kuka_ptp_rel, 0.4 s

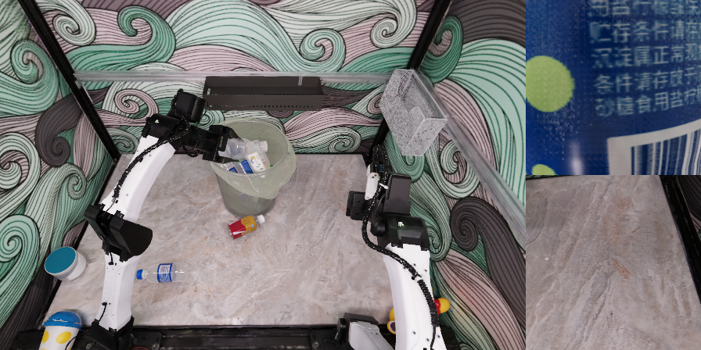R joints -8 59 64 -47 -1 -1, 298 -348 278, 75 -10 -66, -13 -99 0, 68. L joints -23 129 149 -68 34 -97, 450 1 322, 28 -74 -61, 76 -22 62, 58. Camera -128 -64 881, 65 -1 -76, -1 -100 1

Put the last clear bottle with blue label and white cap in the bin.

R: GRIP(68.9)
L: PTP_REL {A1 -0.02, A2 -0.44, A3 -1.35, A4 0.94, A5 -0.02, A6 -0.11}
L: GRIP(17.3)
